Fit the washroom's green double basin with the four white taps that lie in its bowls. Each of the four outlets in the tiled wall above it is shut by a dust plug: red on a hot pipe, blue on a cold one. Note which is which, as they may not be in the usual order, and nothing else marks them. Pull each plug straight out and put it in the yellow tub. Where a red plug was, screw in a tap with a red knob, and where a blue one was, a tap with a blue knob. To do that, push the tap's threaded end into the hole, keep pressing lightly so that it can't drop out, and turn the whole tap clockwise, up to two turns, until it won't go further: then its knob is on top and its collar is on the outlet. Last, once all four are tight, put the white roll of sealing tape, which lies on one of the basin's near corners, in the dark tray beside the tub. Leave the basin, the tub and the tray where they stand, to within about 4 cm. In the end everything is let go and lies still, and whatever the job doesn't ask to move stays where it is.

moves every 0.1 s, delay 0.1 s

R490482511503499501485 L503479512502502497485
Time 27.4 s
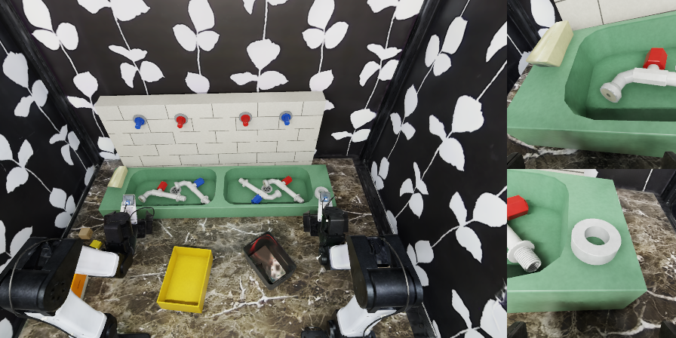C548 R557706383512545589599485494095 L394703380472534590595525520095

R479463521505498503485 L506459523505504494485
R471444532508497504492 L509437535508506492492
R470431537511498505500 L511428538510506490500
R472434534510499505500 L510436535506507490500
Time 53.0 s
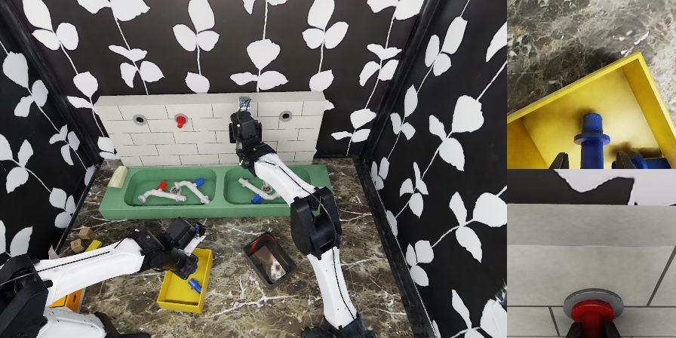C548 R489651439497521598600500503018 L450711337518593532586501449034

R498500499500499500484
R499500499500499500484
hold
hold
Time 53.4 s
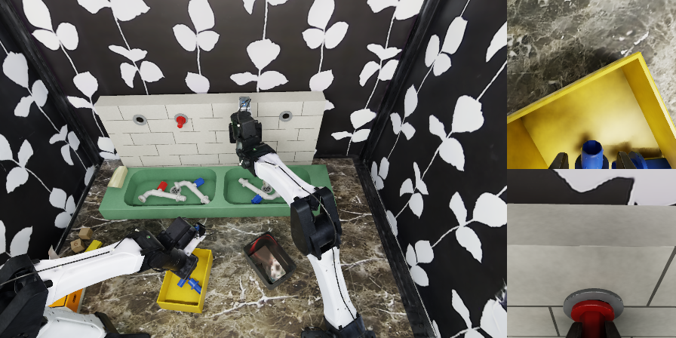C548 R489651439497521598600500503018 L450711337518593532586501449034

L499485500
L499470498501500499500
L498456497
L497464496
R500500497 L494469501505496498510
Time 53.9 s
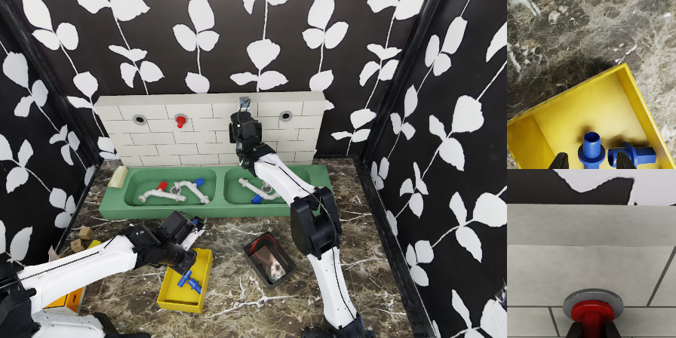C548 R489651439497520598600500503018 L451701338521591535586500449034

R500500495 L491473505510493497510
R500501495 L492477507510493498506
R501500494 L492474518512492497500
R501500493 L493474527513492497500
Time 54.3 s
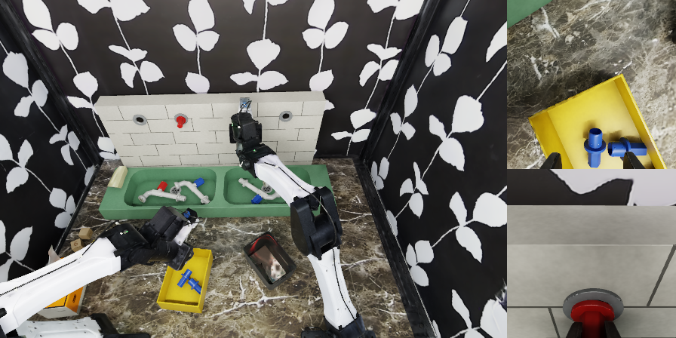C548 R489651439496519598600501503018 L450692339523587543588501452043

R501500491497500498490 L493470535515491496500
R502500491497500498490 L495473531513492496500
R501500490497500498490 L496471535514493496500
R501500489497500498490 L496471538514494496500
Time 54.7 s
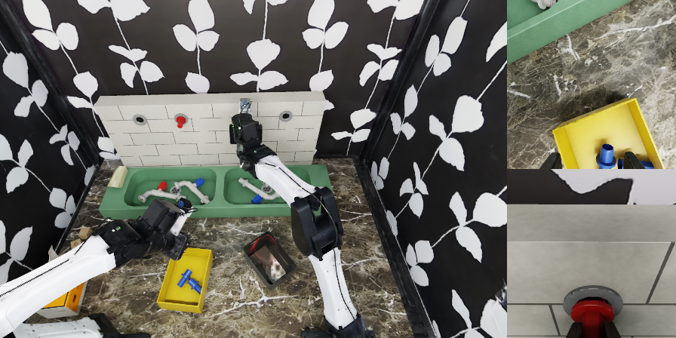C548 R489651438496519598600501504018 L448686346522582553591502458044

R501500488 L494469545515493496500
R501500489 L496474539513494497500
R501500488 L498477540513495498500
R501500486 L497477542513495498500
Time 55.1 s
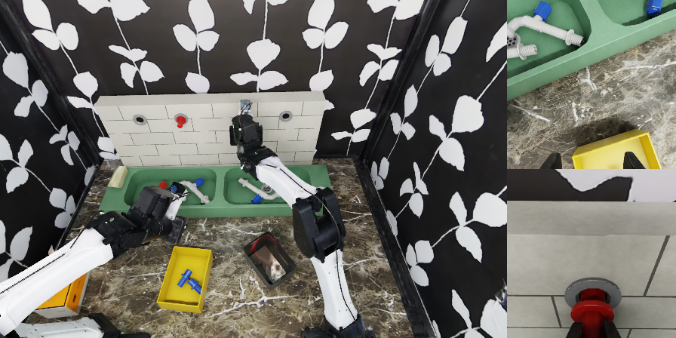C548 R489651437495519598600501505018 L446678356522575562594502465044

R501500484 L495473548514494498500
R500499486 L496475541513495498500
R501496479498500498490 L497475542513495498500
R502491471498499498490 L497476543513495498500
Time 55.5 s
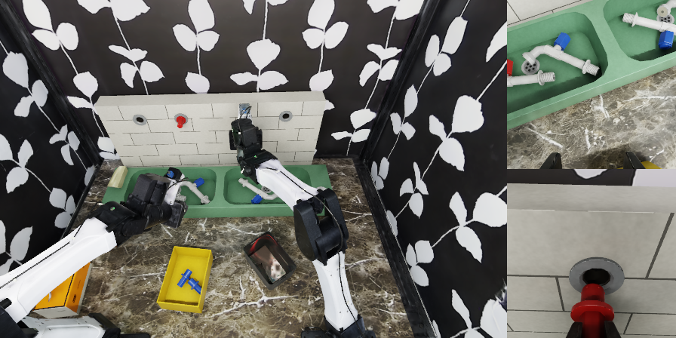C548 R489654433494522597600500506018 L445673367520569570595503470044

R503485463498497498490 L495474550514493497500
R502476469 L496477542513494498500
R499475473499495498490 L496476542514494498500
R496483475497492496490 L496475544514494498500
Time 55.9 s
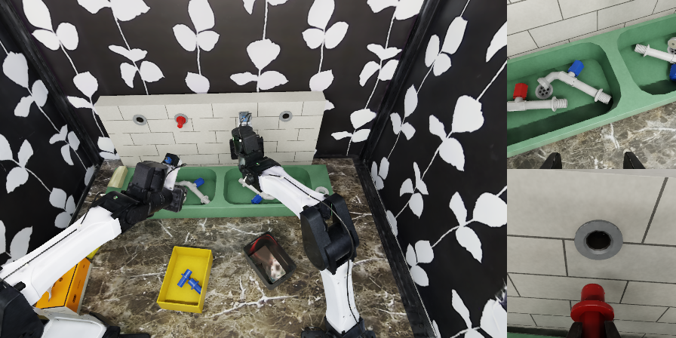C548 R490655424492526596600497509018 L443668378517562576597503475044

R494492473493490493490 L494473551515493497500
R494496476493491494490 L494477543513494498500
R491496473493490493490 L494477543514493498500
R490498468492489493490 L495476545515493498500
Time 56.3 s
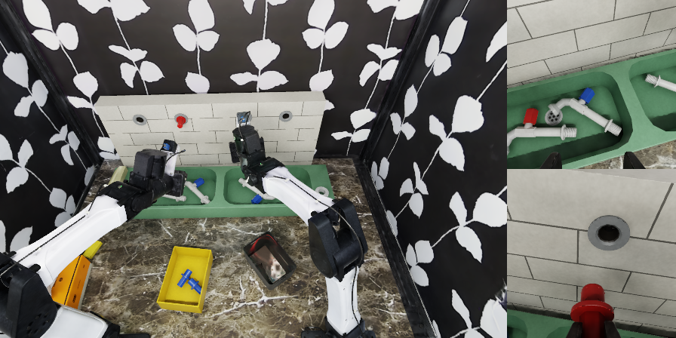C548 R489654418486532594598493517018 L442663390514555583598503481044

R488499463491488492490 L494474552516492498500
R490496469493490494490 L493478544514493498500
R489497467493490493490 L493477544515492498500
R488501464492489493490 L492477545516491497500
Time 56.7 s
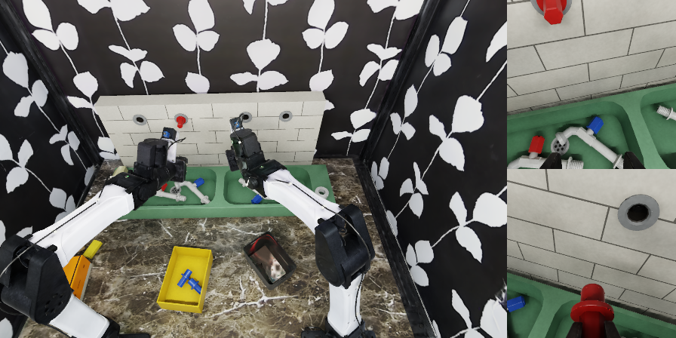C548 R485655410478540589595488528018 L441659401510546588599503487044

R486504458491488491490 L492475552518489497500
R488501465493490493490 L492480542515491498500
R488501464493490493490 L492482538516490497500
R487503461492490493490 L492482536517490497500
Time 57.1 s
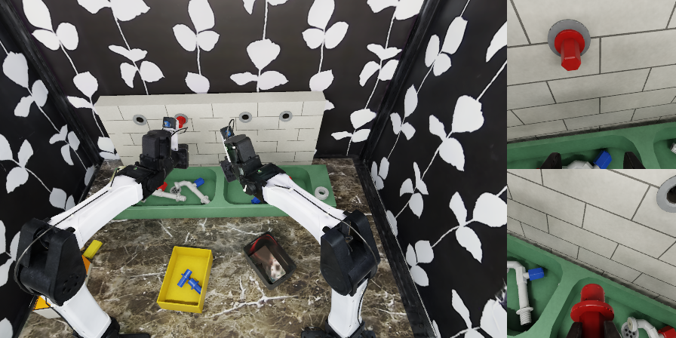C548 R481658399472548583590484540018 L439656413505536593600502494044

R485506455491489492490 L492481541519488496500
R488503463493491494490 L492484534516490497500
R489503463493491493490 L492485531513492497500
R489505462493491493490 L492485530509494498500
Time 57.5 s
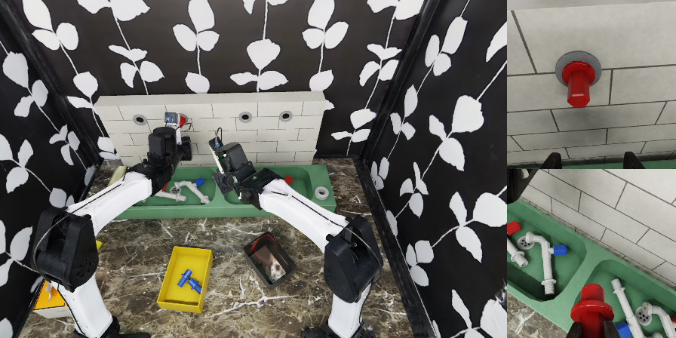C548 R475661388467556576584482551018 L439655423499526597600501501044

R486507457492490492490 L493485533508496498500
R489503463494492494490 L493491527506497499500
R490504463494492494490 L494498522503497499500
R490505462493492493490 L496501519
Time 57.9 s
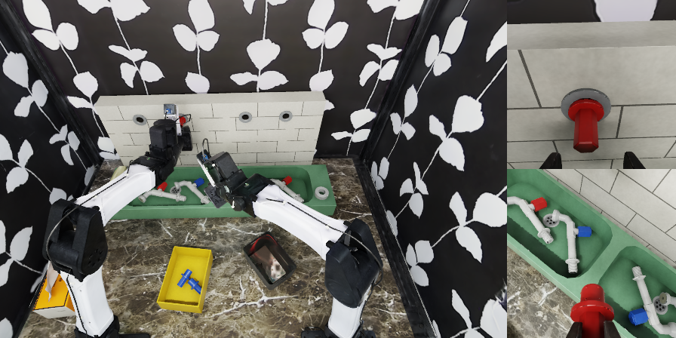C548 R470665377464564568577480560018 L438651430496520598600499504044

R487507457492490492490 L497500520
R490504464494492494490 L496503516
R490503466494492494490 L496505513
R489503466494492494490 L497506511
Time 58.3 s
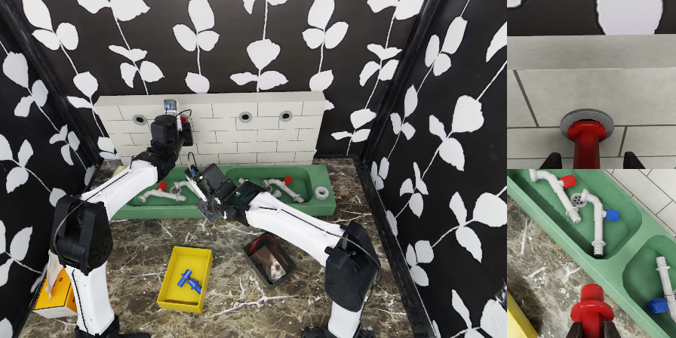C548 R465669365462571559570480569018 L437650434495519598600499505044

R485506460493490493490 L498506511
R487503468494492494490 L498505510
R486505469494492494490 L497506508
R485509469493492493490 L497505507
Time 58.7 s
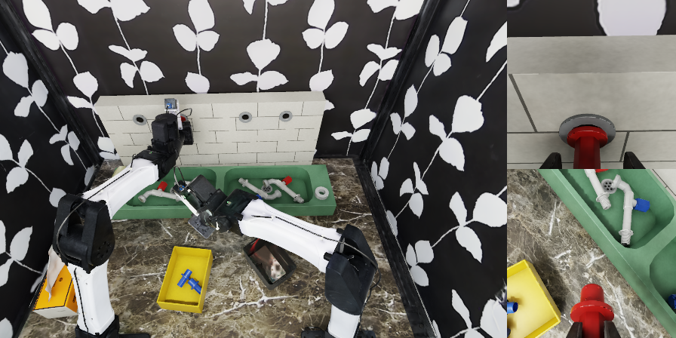C548 R461671354460576551561480577018 L437650436495519598600499506044

R482515463492491491490 L497505507
R486514469492492492490 L497505507
R487514470492492491490 L497505507
R487514469491492491490 L498504506
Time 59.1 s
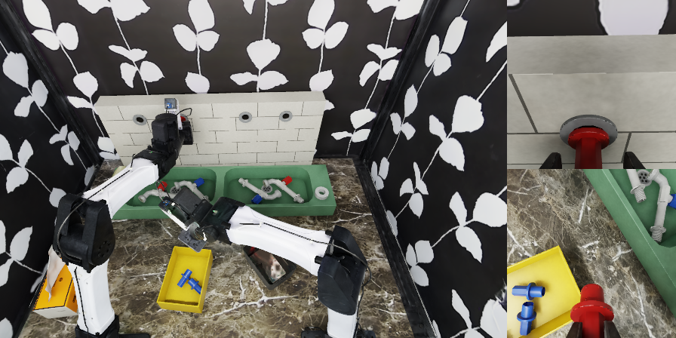C548 R456676344461582542551481584018 L437650436494519598600499506044

R483516465491490490490 L499502503
R488514470492492492490 L501498502
R490517470491491490490 L501495501
R490518470490490489490 L501495500
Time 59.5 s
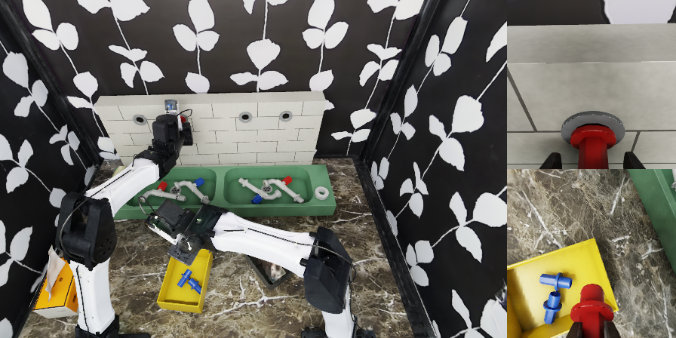C548 R451680334463587532542484590018 L436652437493520598600499507044

R488517470491489489490 L500497500
R487523465489486487490
R490528464487483485490
R495520474490487487490
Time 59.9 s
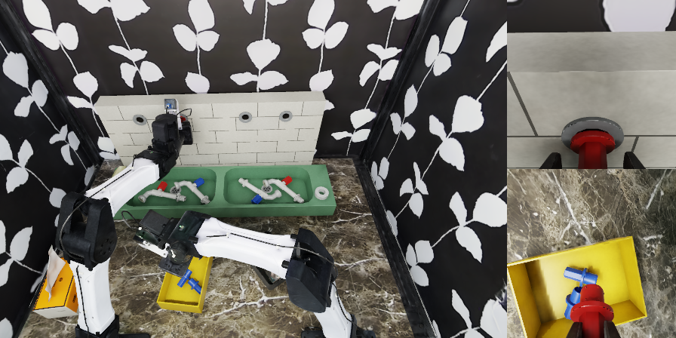C548 R446686326468592521530489595017 L436651438494519598600499507044

R501522479489486486490
R504523481487484484490
R504529485490487487490
R508535488492492490490
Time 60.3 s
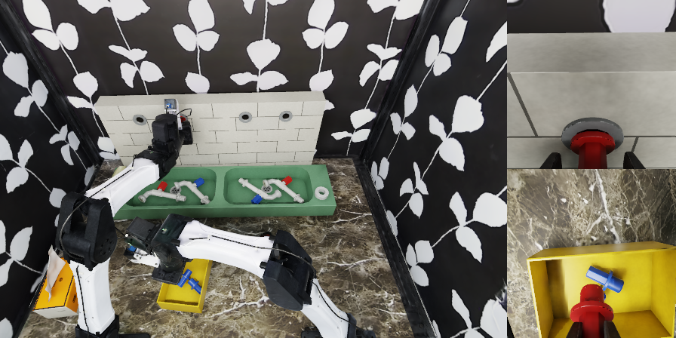C548 R442693321475596509516495599017 L436651438494519598600499507044

R513534490495496492490
R509528494497498495490
R503520498
R501517499
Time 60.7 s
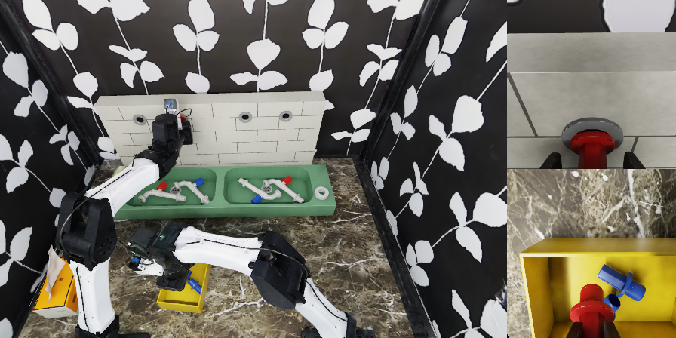C548 R445702318482598504511498599017 L436651438494519598600499507044

R501515499
R502514498
R504514498498499498490
R505514498498499497490
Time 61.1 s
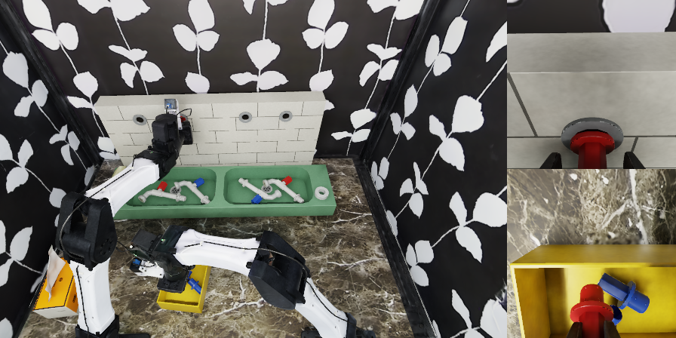C548 R444705319480598504511498599017 L436651438494519598600499507044

R505514497498499497490
R504513497498499497490
R505512497498499496490
R506510497498500496490
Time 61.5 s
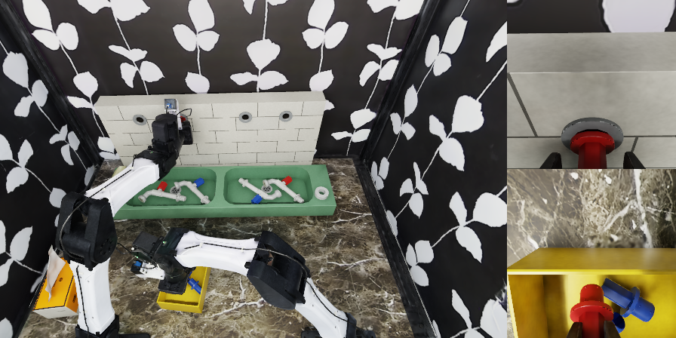C548 R444708318479598504511498599017 L436651438494519598600499507044

R506509497498500496490
R506508497498500496490
R506508497498500496490
R507508497498500496490
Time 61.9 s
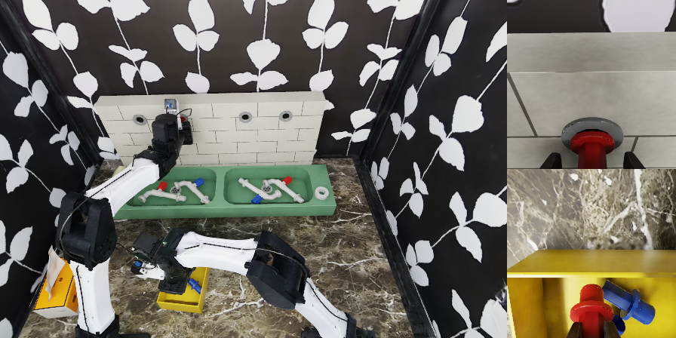C548 R444708319479598504511498599017 L436651438494519598600499507044

R507507497498500496490
R506506497498500496490
R505503498499500497490
R503501499
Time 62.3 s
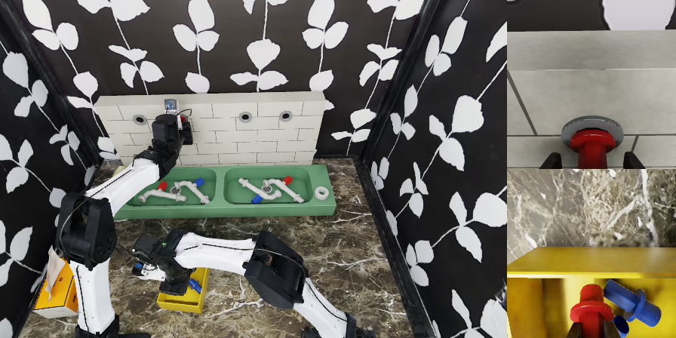C548 R445710318482598503510499599018 L436651437494519598600499507044

R501498500
R500497500
R499497501
R499497501
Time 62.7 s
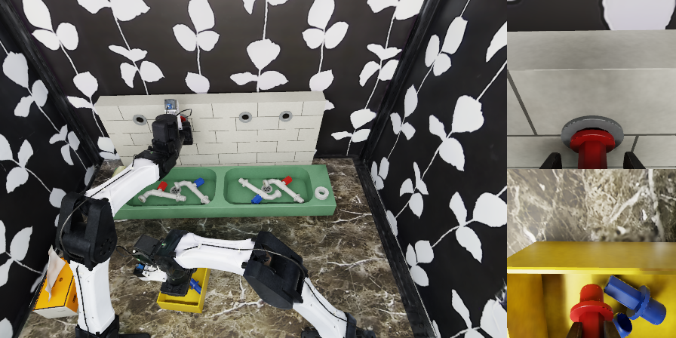C548 R446711318483599502510500599018 L436651437494519598600499507044

R499497501
R498497501
R499498501
R499498501
R499497501
R499497501500500501518
R499498501500500501518
R498498500500500501515
R498498500
R498498500
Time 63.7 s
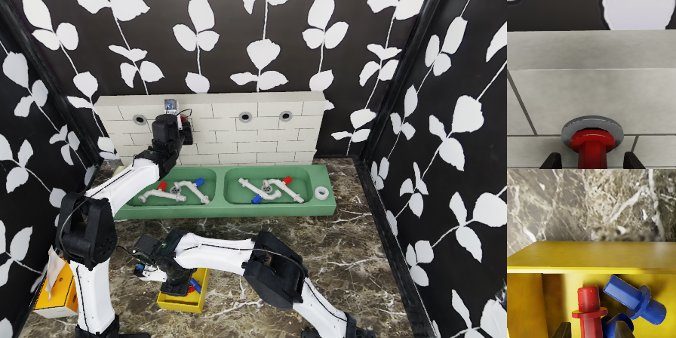C548 R446711318483599502510500599034 L436651437494519598600499507044

R498498500
R498498500 L500499500500500500460
R499498500 L500499500501500500460
R499498500 L500499500500500500478
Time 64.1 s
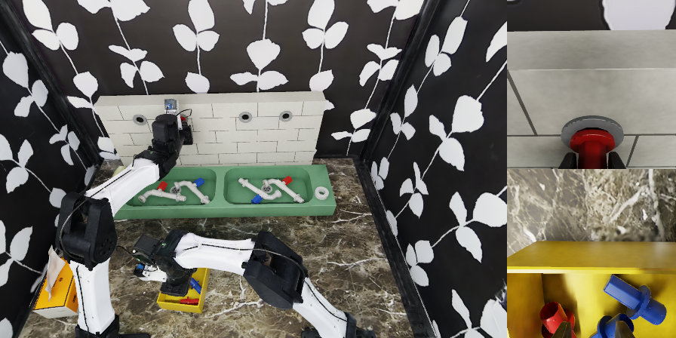C548 R446711318483599502510500599034 L436651437494519598600499507020

R499498500 L500499500500500500483
R499498500 L500499500500500500483
R499498500 L500499500500500500483
R500483500
R500468501
R502455500
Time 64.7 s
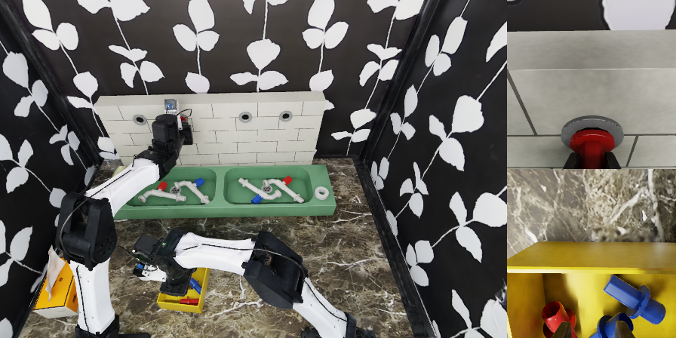C548 R445709318483598502510500599034 L436651437494519598600499507018

R505465499
R517471507501504498511
R526476516502507498511
R528474525504510499506
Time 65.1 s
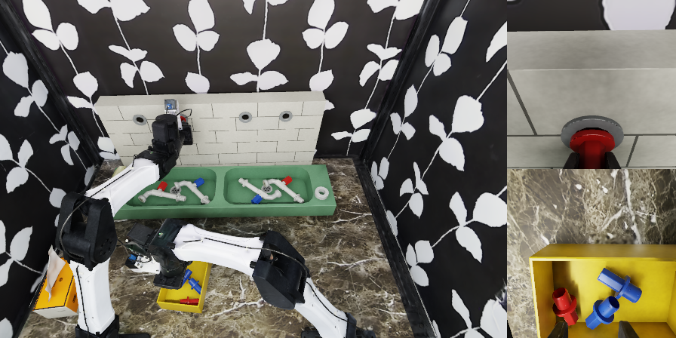C548 R444698319479598503511499599041 L436651437494519598600499507018

R530477533505511500500 L500499499
R532484535504510499500 L500499497
R534493537503509498500 L500499496
R526500526503506496500 L500499496
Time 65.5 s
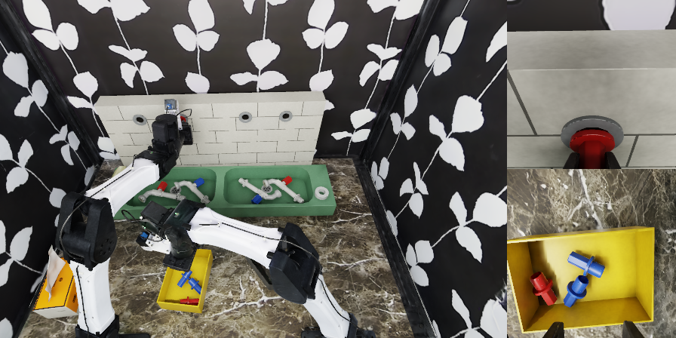C548 R450690329476597508522497598044 L436651437494519598600499507018

R525501526503504497500 L500499495
R525499528504503498500 L501499494
R528498533504504499500 L501499493
R522497528504503499500 L501499494
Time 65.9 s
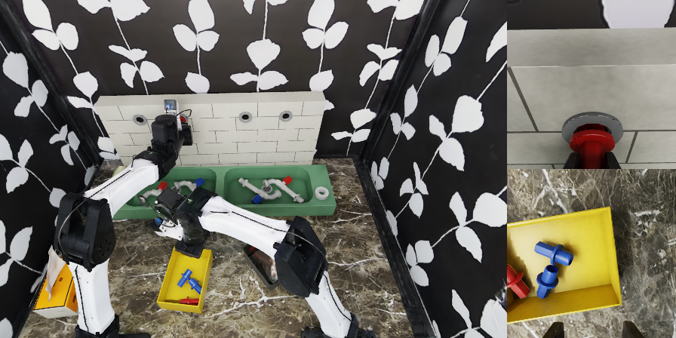C548 R457690339478597511528496596044 L436652437494519598600499506018

R521497529504503500500 L501499493
R521499530503502500500 L501499492
R524499535504502500500 L502499491
R519499528503502500500 L502499494
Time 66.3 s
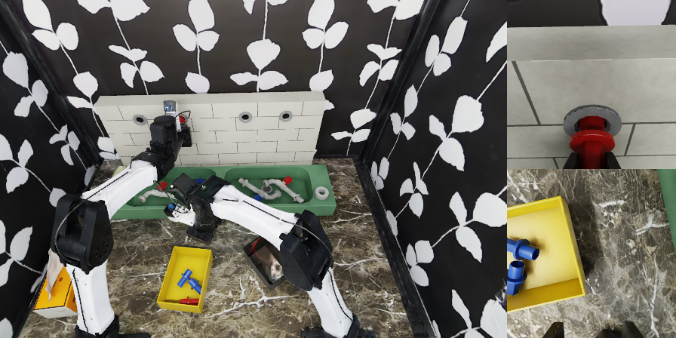C548 R463689349478596514533494594044 L436652435495520598600499505018

R519500528503502500500 L501499492
R518500529503501501500 L500498490
R520500535503502501500 L500498487
R516501528503502501500 L500496491503499500490
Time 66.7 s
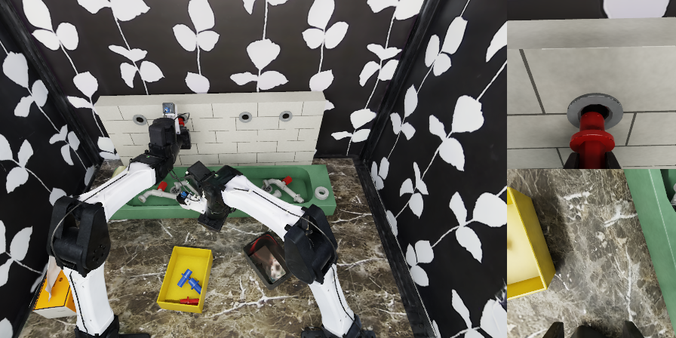C548 R469689359478596517537492593044 L436653432495521598600500505018

R515502530503502501500 L502494480502500500490
R514506531502501501500 L504494468500501500490
R517507536502501501500 L505493457499502500490
R513510530 L506490467
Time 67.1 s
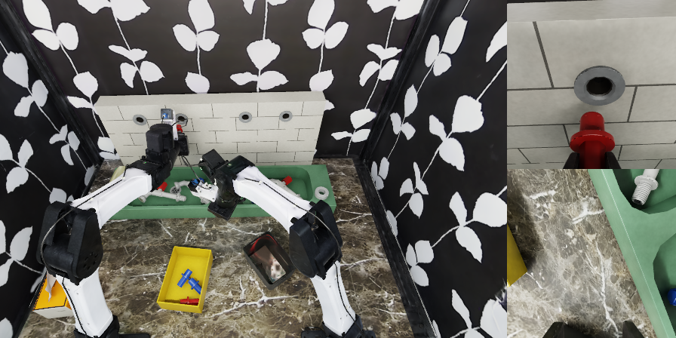C548 R475686369476595521541490591044 L435654425496524597600501504018

R514515530501502499500 L506496467498502500490
R514517531500502499500 L506507466494503501490
R515516536501502500500 L507518458489504502490
R513515530 L508513467491504501490
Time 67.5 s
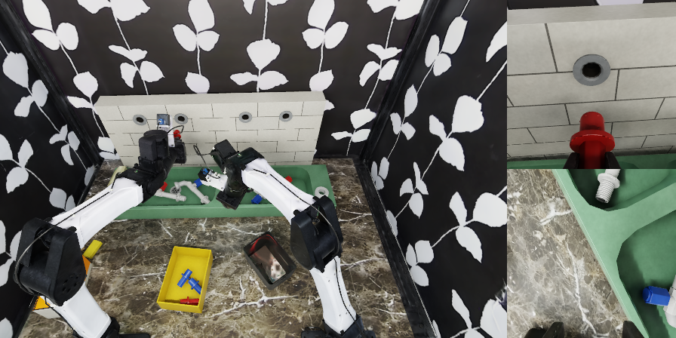C548 R480687379476594524545489589044 L436651414499526597600502501018

R516515531500502500500 L509512467492504501490
R515516532500502500500 L509516464492504500490
R516517537500502500500 L511523457490505500490
R514519527499502500500 L509518466492504500490
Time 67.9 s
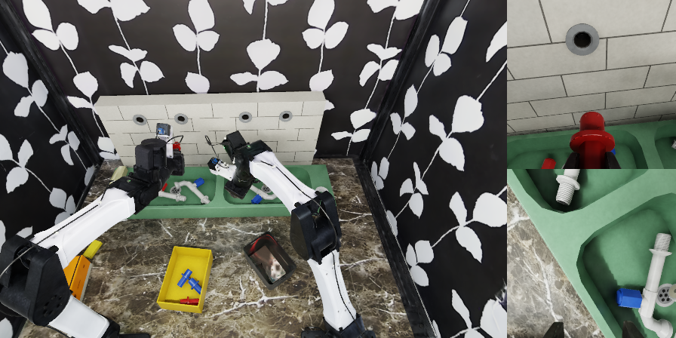C548 R485688390476593528549487586044 L438654403502533594600504496018

R516521527499503499500 L509515467493503499490
R516522527499503500500 L509517465493503499490
R516522535500504501500 L510522458492504500490
R513521527 L508518468493502500490
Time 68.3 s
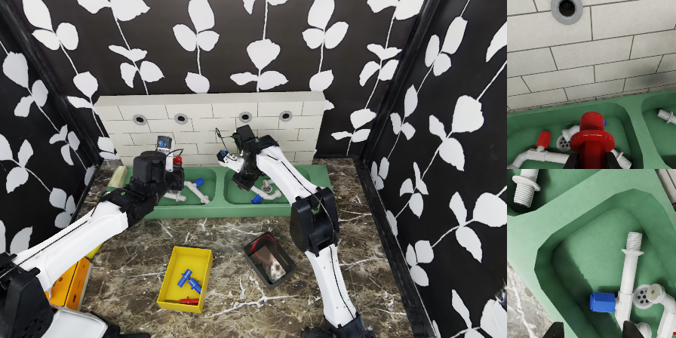C548 R490690399476592531553486584044 L440657391507540592599504491018

R514525527501505500500 L506517469493501500490
R512528525501506501500 L506520467493501500490
R511531531503509502500 L506525459492502501490
R507531525501507501500 L504520468493500501490
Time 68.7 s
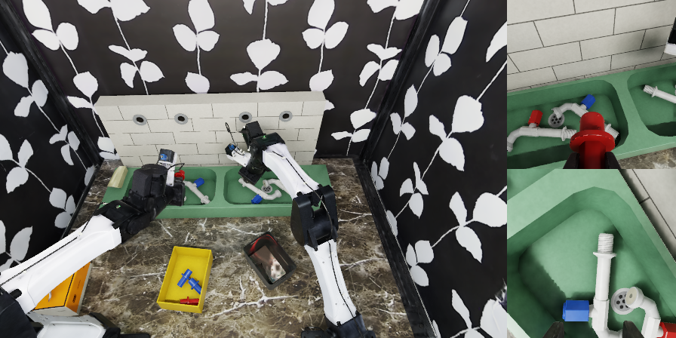C548 R494692408476591535558485580044 L443661380511545589599504485018

R506527517500506501500 L503518470494500501490
R503519510500504500500 L503521468493499501490
R500512506 L504527460491501502490
R501513504 L502521470493500502490
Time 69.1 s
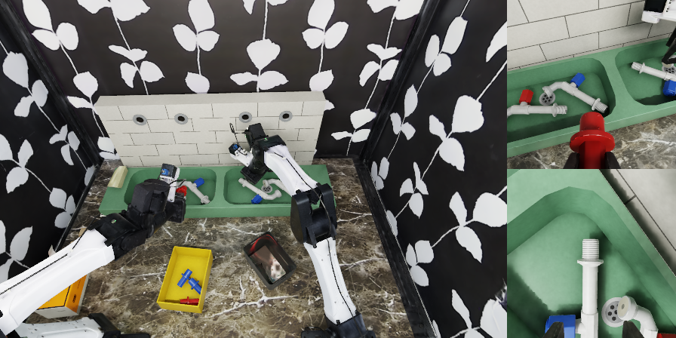C548 R495697413476590537561485578044 L446665369515550585598503481018

R501514502 L500522471493499502490
R502515501 L501525469493499502490
R502514500 L503530461491500503490
R502512500 L501524471493499502490
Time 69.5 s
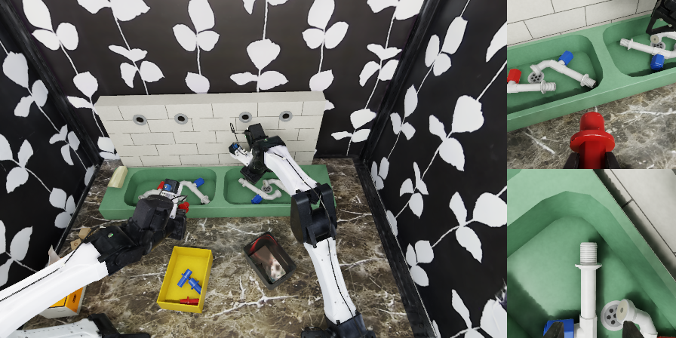C548 R495697413476589538562485577044 L448671358518556581597503476018

R502509501 L499525473492499502490
R501507501 L499529472492499503490
R501505500 L501534465490501503490
R501502499 L500527473492500503490
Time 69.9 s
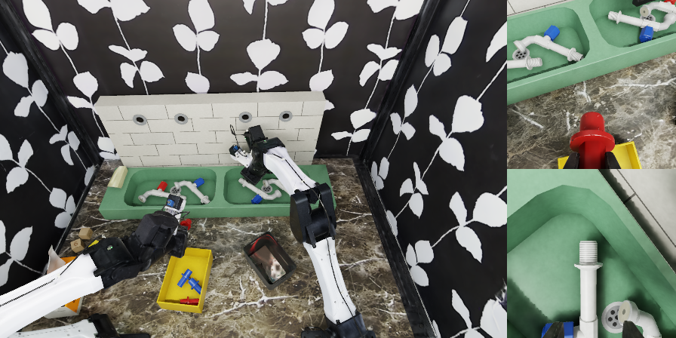C548 R495700413477590537563485576044 L450677348521562575596502472018

L498530478491500503490
R500498499 L498536480489502503490
R500498500 L500543477487504504490
R500498500 L501545482489504503490
